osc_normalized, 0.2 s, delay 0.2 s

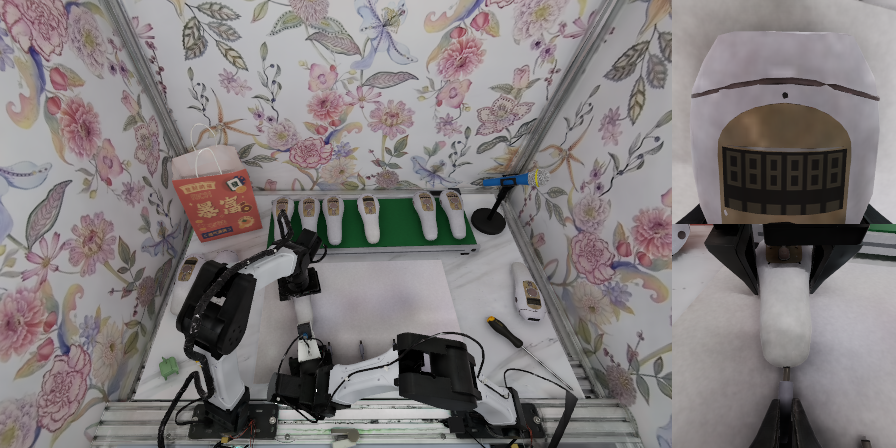R 178 140 18, 86 16 -48, 20 -98 3, 9. L 320 170 23, 14 1 -99, 23 -97 2, 66. Camera -136 62 875, 64 1 -76, 0 -100 -1

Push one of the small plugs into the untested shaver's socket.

[0.007, -0.002, -0.002, -0.001, 0.001, -0.005, 1.00, 0.000, 0.000, 0.000, 0.000, 0.000, 0.000, 0.27]
